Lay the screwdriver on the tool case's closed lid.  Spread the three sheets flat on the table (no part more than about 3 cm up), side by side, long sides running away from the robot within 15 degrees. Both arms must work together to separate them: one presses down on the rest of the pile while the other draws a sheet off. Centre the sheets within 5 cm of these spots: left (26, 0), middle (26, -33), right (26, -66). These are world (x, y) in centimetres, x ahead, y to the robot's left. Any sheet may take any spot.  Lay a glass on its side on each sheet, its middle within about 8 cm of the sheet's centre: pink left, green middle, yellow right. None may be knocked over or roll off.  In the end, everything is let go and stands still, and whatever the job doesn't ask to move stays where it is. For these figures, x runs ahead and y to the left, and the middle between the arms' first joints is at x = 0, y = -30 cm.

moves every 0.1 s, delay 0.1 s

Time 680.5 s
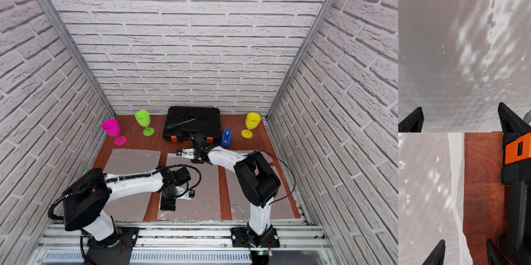C550 R497690365470582548504451587049 L469698306496600496498496400089

R503512485495499499500 L502510503
R503512486494499497500 L502511504
R502512487493499497500 L502511504
R500507489495499498500 L502511504
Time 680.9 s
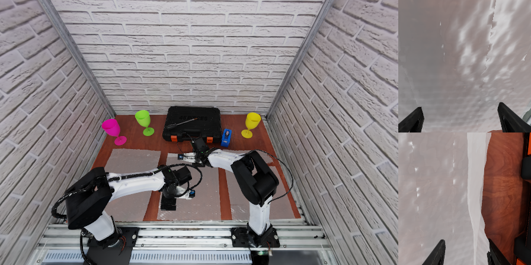C550 R499695363471584546503453588049 L469698306495600495498495400089

R500508489495499498500 L502510504
R501508490495499499500 L502511503
R500508489495499499500 L502511504
R501508489495499499500 L502511504
R501508489495499499500 L502510504
R501508489495499499500 L502511504
R500508489495499499500 L502511503
R500508489495499499500 L502511503
R500508489495499499500 L502510504
R501508489495499499500 L502510504
R501508489495499499500 L502511504
R500508489495499499500 L502511503
R500508489495499499500 L502511504
R501508489495499499500 L502510504
R501508489495499499500 L502510504
R501508489495499499500 L502511503
R500510486491499500500 L502511503
R500513483486498500500 L502511503
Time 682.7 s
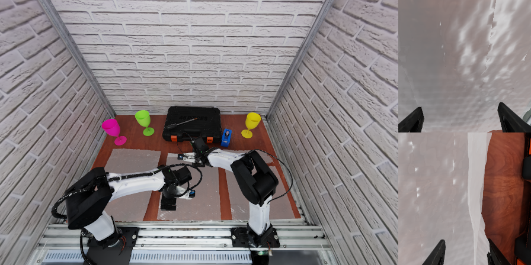C550 R499695363472585545503454589048 L469698306495600495498495400089

R502514482483498500500 L502511503
R503515480481498499500 L502511504
R503514481481498499500 L502511504
R504514482481499499500 L502510504
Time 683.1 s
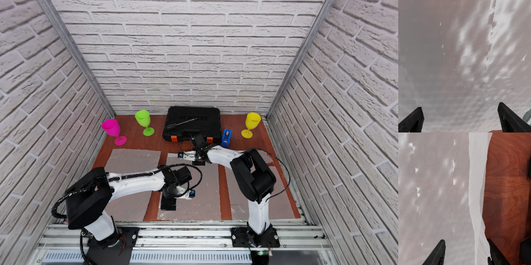C550 R499696364471589536503463593048 L469698306495600495498495400089

R504513483481499499500 L502510504
R503512484482499499500 L502511503
R503512485482499498505 L502511503
R503511486482499498505 L502511503
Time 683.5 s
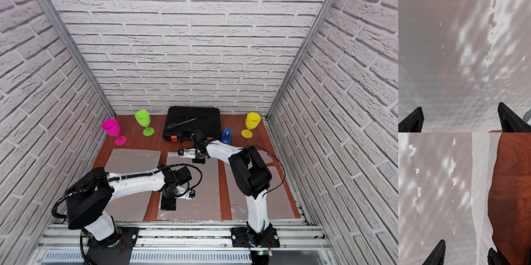C550 R498696364470592526503473596049 L469698306495600495498495400089

R504512485481499498506 L502511503
R505512483480499498500 L502511504
R505511484479499499506 L502511504
R505511484479499498505 L502510504
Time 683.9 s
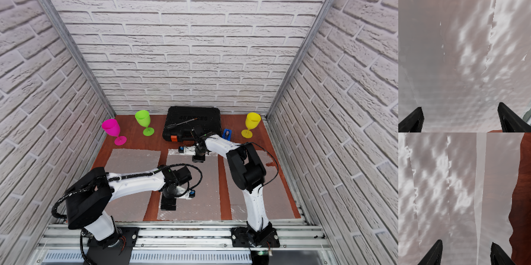C550 R498697365470594513504488599057 L469698306495600495498495400089

R504511483480498498507 L502511504
R504510483480498498505 L502511503
R504510486484499498506 L502510503
R504509489488499498500 L502510503
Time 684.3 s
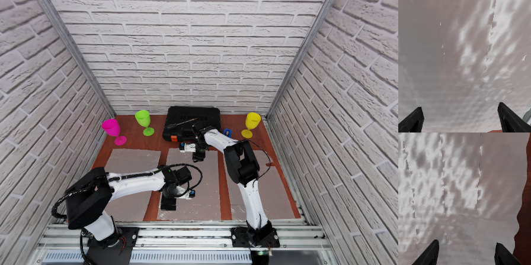C550 R498698366469595499504502600065 L469698306495600495498495400089

R502509494494500498500 L502510503
R500509499498500499500 L502511504
R500509498 L502511503
R499509498 L502511503
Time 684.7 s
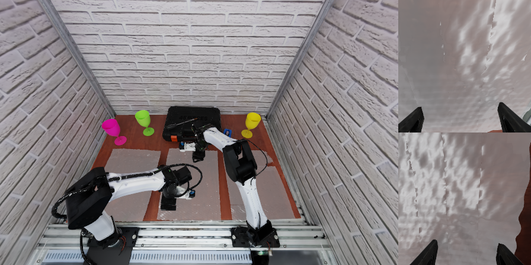C550 R498698366469595497503504600067 L469698306495600495498495400089

R500509498 L502510503
R500509498 L502510503
R500509498 L502511503
R500509498 L502510503
R500509498 L502511503
R500509498 L502510503
R500509498 L502510503
R500509498 L502511503
R500509498 L502510503
R500509498 L502511503
R500509498 L502510503
R500509498 L502510503
R500509498 L502510503
R500509498 L502511503
R500509498 L502510503
R500504498 L502502504503501498500
R500500499500500500500 L503494504505501495500
R500487498503500501500 L501478504509502489500
R499474498505500503500 L499461505512503484500
R500467498506500503500 L475459510508510486500
R500461498507500504500 L454466516503516491500
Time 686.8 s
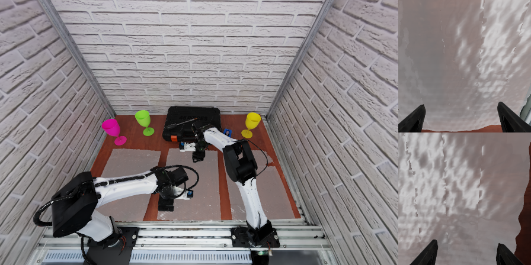C550 R498698366469595498503504600067 L468693306505600501495502400089

R499462498506500503500 L428484518499516499500
R498463499506500504500 L415494513498517504500
R498467500506500503500 L411495507500516506500
R499471500505500503500 L410493506503516507500
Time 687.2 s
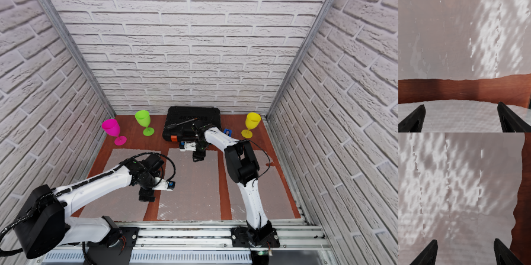C550 R499696366468595499503502600067 L443687316509600503491503401089

R499471499505500503500 L410493503505515511500
R499471499504500503500 L410494501507515514500
R498472500504500503500 L433505497499508512500
R498479500503500502500 L457515496492501508500
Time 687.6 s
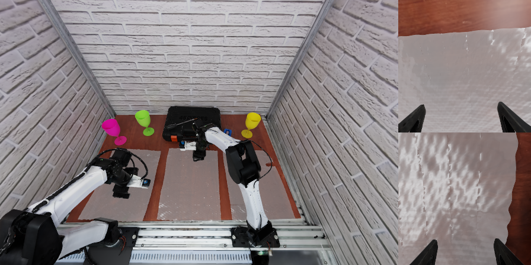C550 R499691366467594502503499600067 L415686319502600508488509401089

R499488499 L482524494484499504500
R499497499 L493527494481496502500
L496519498485497502500
L497511503490497502500
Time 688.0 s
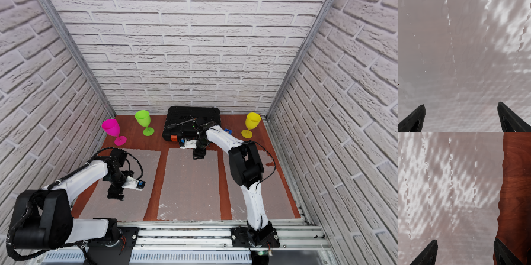C550 R499688366466594503503498600067 L413694316501599490489490401089

L497505504494498502500
L496504502494499502500
L497505506502499502500
L497507511510499501500
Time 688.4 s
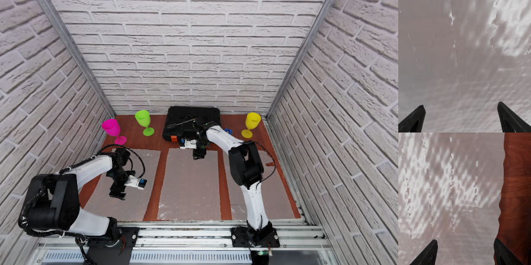C550 R499688366467594503503498600067 L413697317500598482490482402089

L497508512516499501500
L497509514520499501500
R500502500 L497508512518499500500
R500502500 L497508511516499500500
